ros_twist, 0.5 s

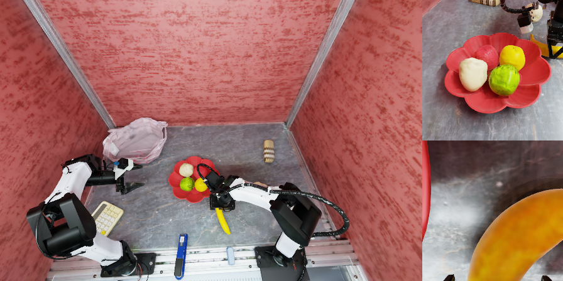R 206 -73 26, 1 11 -99, -1 -99 -11, 57. L 296 264 195, 24 -87 -43, -97 -25 -4, 80. Camera -62 -17 865, 62 -3 -78, -5 -100 0

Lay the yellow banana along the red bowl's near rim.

right_twist: {linear: {x: -0.001, y: 0.001, z: 0.000}, angular: {x: 0.00, y: 0.00, z: 0.00}}
right_gripper: {position: 0.000}
left_twist: {linear: {x: -0.001, y: -0.002, z: 0.001}, angular: {x: -0.01, y: -0.02, z: 0.00}}
left_gripper: {position: 0.081}
